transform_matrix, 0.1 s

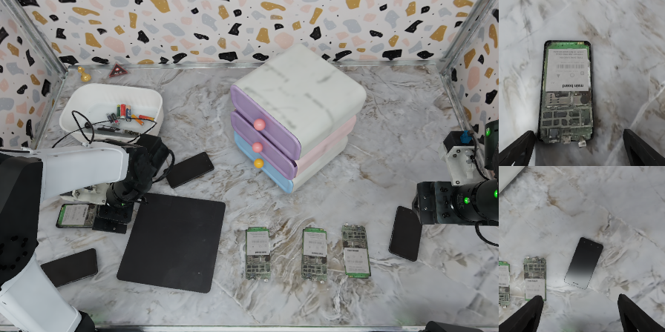R 238 -329 158, 33 -1 -94, 0 -100 1, 72. L 279 335 20, 3 62 -79, 100 2 5, 89. Camera 7 -5 697, 50 3 -87, 3 -100 -2
right matrix: 0.943 0.001 0.333 0.238 0.004 -1.000 -0.008 -0.329 0.333 0.008 -0.943 0.158; gripper: 0.072
left matrix: -0.040 0.999 0.026 0.279 0.787 0.015 0.617 0.335 0.615 0.045 -0.787 0.020; gripper: 0.089

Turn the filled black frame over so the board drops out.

left matrix: -0.020 1.000 -0.015 0.264 0.766 0.025 0.642 0.345 0.643 0.001 -0.766 0.014
